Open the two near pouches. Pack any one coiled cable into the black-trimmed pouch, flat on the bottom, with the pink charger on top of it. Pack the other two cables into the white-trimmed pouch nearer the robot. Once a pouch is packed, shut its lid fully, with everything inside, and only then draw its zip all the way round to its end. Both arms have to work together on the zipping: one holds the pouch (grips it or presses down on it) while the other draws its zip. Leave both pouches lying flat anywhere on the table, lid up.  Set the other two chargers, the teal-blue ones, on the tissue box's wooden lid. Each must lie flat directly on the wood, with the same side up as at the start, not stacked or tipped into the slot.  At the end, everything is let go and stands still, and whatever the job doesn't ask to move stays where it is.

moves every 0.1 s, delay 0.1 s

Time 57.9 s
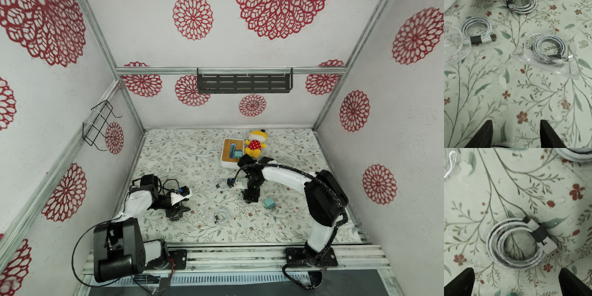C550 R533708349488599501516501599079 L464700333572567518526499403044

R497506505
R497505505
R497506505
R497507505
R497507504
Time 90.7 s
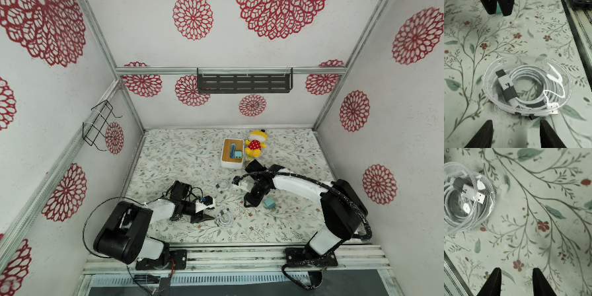C550 R534704336464593497556524579035 L493712325583556500504494400044

R542491523525525505511 L535506502505499501500
R539490524524523505516 L542499506505498500500
R536490523523522504511 L545498510504495499500
R529490523521519503506 L541496513504494499500
R527491521520519503511 L544493516505493498500
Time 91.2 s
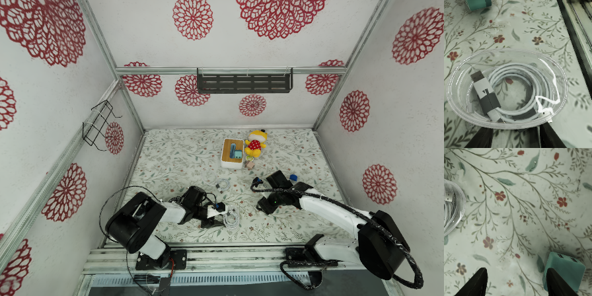C550 R549703336464590526573510568055 L507716321581559495499494400044

R526492520520520503510 L547491517505494497500
R525492519519519503505 L545492516505494497500
R523496519516516503500 L545492514505494497500
R522500520513513503500 L546492513505494498500
R521502519511510502500 L544492511504495498500
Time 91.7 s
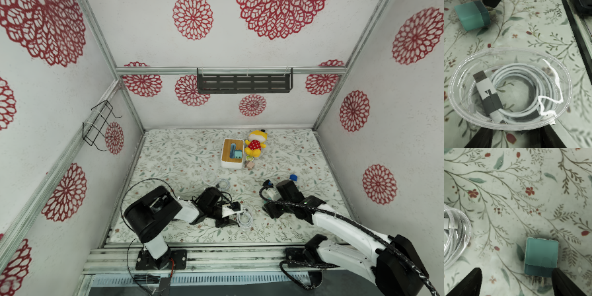C550 R557705336467585542582504557065 L522716322581559497500495400044

R514498517510507502500 L540492510504495497500
R507492517510505502500 L535494509504495497500
R503490517509503502500 L512487509504495498500
R503490516509503501500 L491478511504496498500
R504491515508503501500 L479473511503496497500
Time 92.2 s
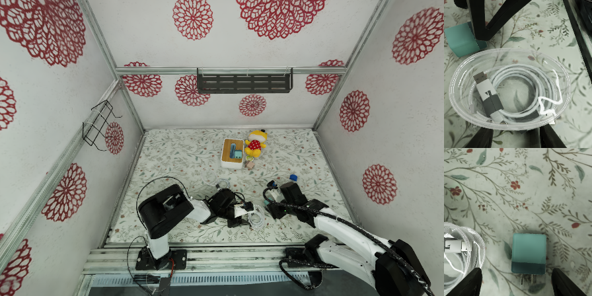C550 R559707337468584544584503554065 L532714323581559499501496400044

R504492515508503501500 L468474511500492500500
R504492515508503501500 L463481506497490504500
R504492515508504501500 L458490502493486509507
R505492514508504500500 L456495502490483512507
R505492514508504500500 L455500503488479514507
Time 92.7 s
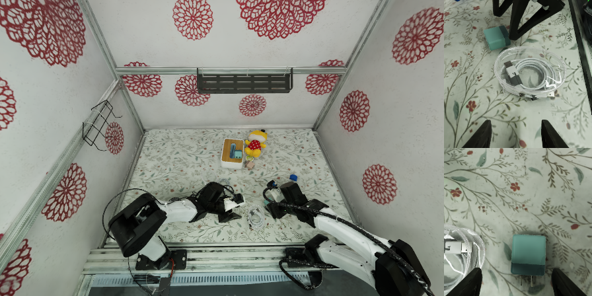C550 R559707337468583545584503554065 L519704327579561508515493401050

R505492514507504501500 L453504504487477515500
R505492514507504501500 L451505504486476516506
R505492514507504501500 L450505504486476516505
R504492513507503501500 L451503505486476516506
R504492514507503501500 L453499506487476515500
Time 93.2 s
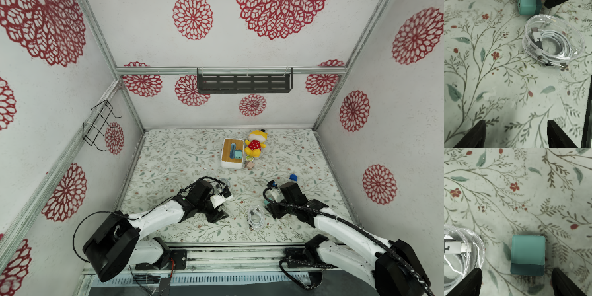C550 R559707337468584545584503554065 L502704327564575515542482411059

R504492514507503501500 L455495507489476514506
R505492514507504500500 L454494507489476514500
R505492514507504500500 L453494506489476515506
R504492514507503500500 L453494506489476515500
R504492514507503501500 L453494505489477515506
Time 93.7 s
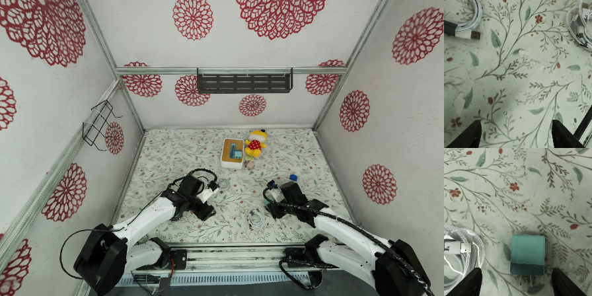C550 R559707337468584545584503554065 L486701330546587518568477431068

R504492513507503501500 L453494504489477515500
R504492513507503501500 L452493503489478515506
R504492514507503500500 L452494503489478516500
R505492514507503500500 L452495502488478516506
R505492514507504500500 L452496501488478516500
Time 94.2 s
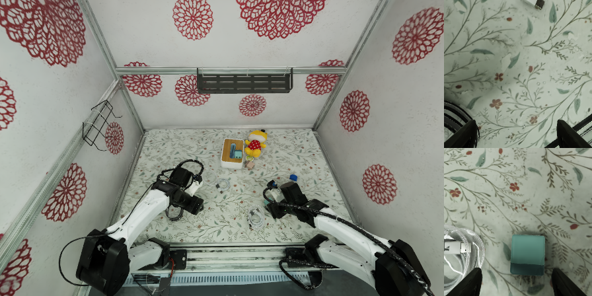C550 R559707337468584545584503554065 L469698332528595514588481456077

R504492514507503500500 L452495501488478516506
R504492514507503501500 L456495500489480516500
R504492514507504501500 L466496499491485513500
R504492513507503501500 L471497499492486512500
R505492514507504500500 L473497499492486512500
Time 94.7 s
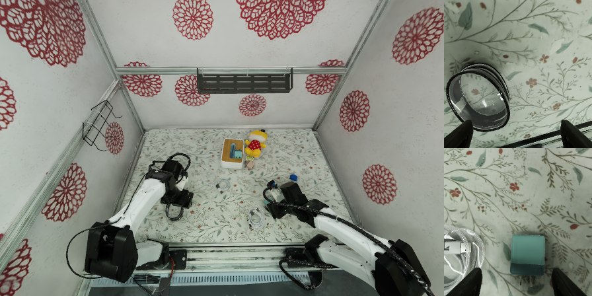C550 R559707337468583545584503554065 L456697333513599506597489480083

R504492513507504501500 L474497501493486512500
R504492514507504501500 L480497501495490510500
R504492514507504501500 L483500500497493508505
R505492514507503501500 L485502500499495506505
R504492514507503501500 L485503501499496506500
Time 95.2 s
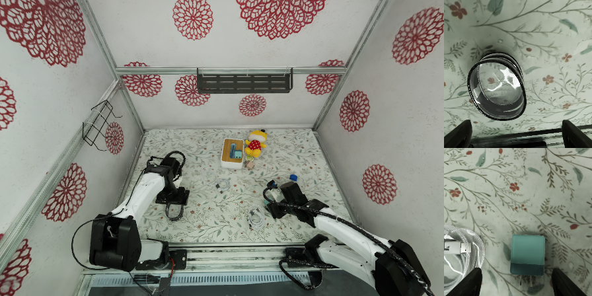C550 R559707337468583545584503554065 L451697334506600500599494491087

R504492513507503501500 L485505501499497506500
R504492513507503500500 L485507501499498505500
R504492513507503500500 L485507500499498505500
R504492513507503501500 L488506500500499505500
R504492514507504501500 L491506499499500505500
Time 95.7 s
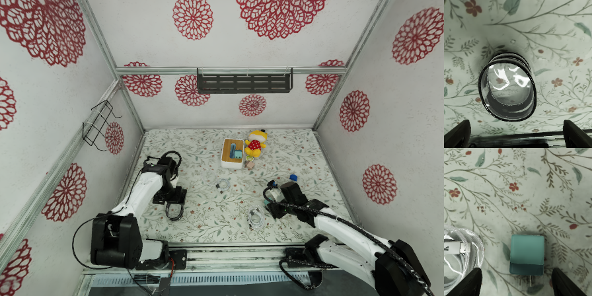C550 R559707337468583545584503554065 L448698334505600499600495496087

R504492514507504501500 L493505499499501505500
R504492513507503500500 L493504499500501504500
R505492514507504501500 L493504499500501504500
R504492514507504501500 L493504499500501504500
R504492513507504501500 L493503499500501504500
